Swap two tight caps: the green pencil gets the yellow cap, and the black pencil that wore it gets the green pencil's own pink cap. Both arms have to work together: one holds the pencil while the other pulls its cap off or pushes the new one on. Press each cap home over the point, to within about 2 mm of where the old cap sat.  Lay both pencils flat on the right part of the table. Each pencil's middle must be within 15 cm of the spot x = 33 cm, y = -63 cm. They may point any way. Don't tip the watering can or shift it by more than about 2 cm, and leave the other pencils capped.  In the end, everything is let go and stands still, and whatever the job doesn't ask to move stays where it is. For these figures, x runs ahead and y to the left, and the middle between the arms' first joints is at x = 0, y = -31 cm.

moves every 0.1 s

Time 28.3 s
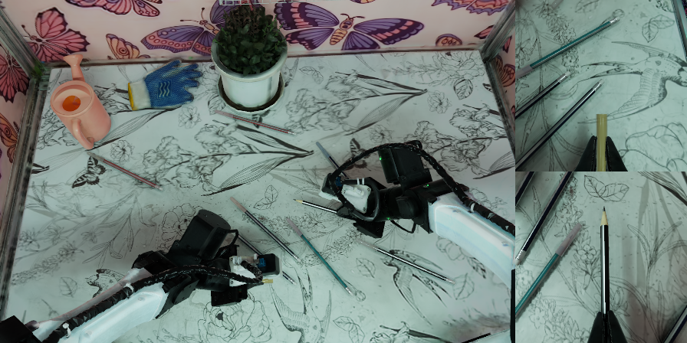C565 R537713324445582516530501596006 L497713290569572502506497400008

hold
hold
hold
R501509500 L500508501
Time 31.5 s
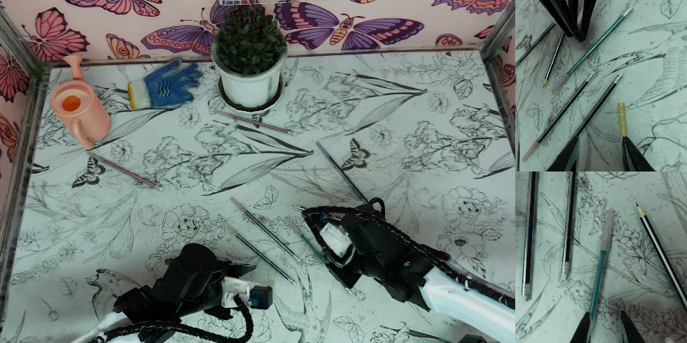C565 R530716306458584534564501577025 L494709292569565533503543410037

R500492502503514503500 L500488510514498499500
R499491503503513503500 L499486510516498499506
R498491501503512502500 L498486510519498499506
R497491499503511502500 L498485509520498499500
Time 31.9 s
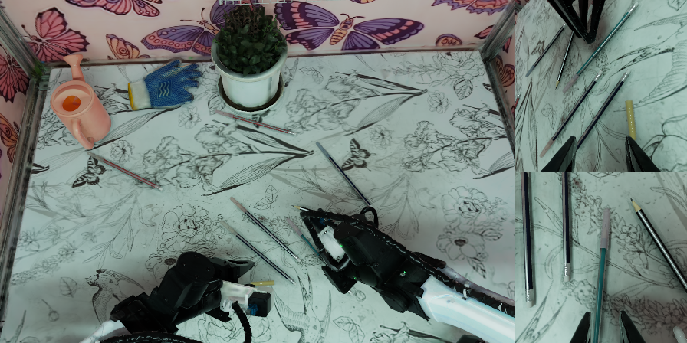C565 R529716304462584539572501569025 L493708292568561541501555416042

R499492501503509502500 L499485510519498499500
R502493503503507502500 L499484511518497499500
R503494504503505501500 L500485510514497499500
R501493504503503502500 L500486509510497498500
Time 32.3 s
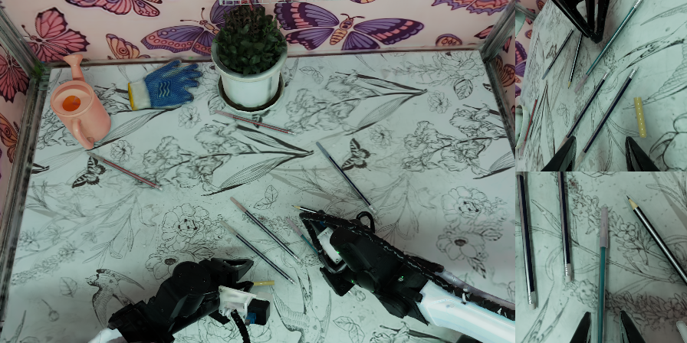C565 R529716304464584541575501566025 L493707293568556547501564423042

R500492504503502502500 L501488508507497498500
R500492504503502502500 L500490506506498498500
R500493504502502502500 L500491505505498499500
R500496503 L500492504504498499500
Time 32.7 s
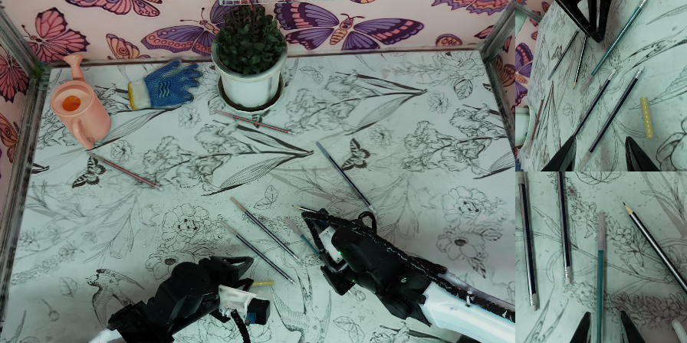C565 R529714304463583542576500565025 L493706294568554549501567425042

R499498502 L500493504503498499500
R500499502 L501495503
L501497502
L501498501
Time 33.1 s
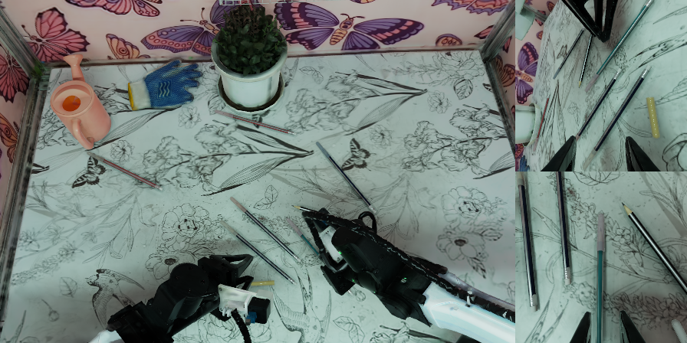C565 R529714305463583543577501564025 L493704295567553552503569427042

L501498501
hold
L501498500
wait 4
R500507498501499500506
R501513497501499500506
R502515497
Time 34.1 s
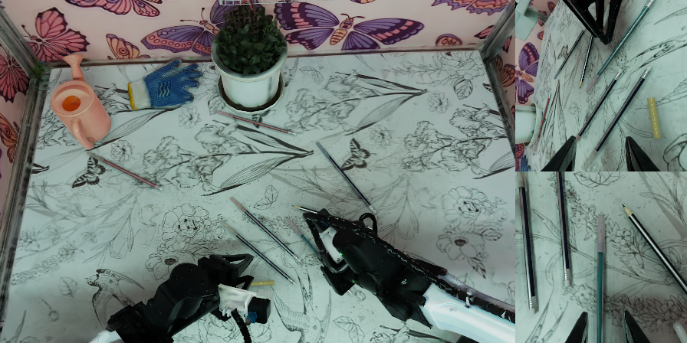C565 R529715305462582544577501564030 L493704295567552552503569428042

R503517497
R502516499
R502515498
R502515498
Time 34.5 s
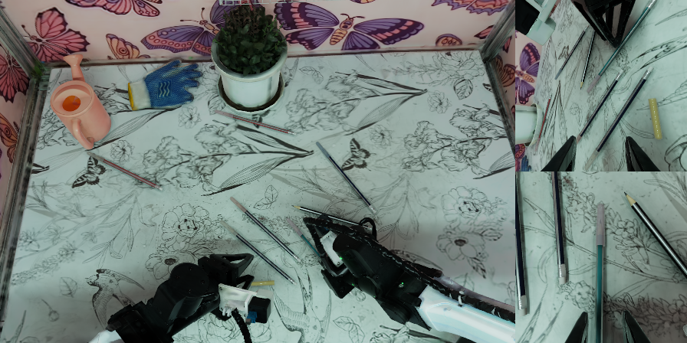C565 R530719304462582544577501564030 L493704295568552552503569428042

R502512498
R502513499
R502513499
R502512498
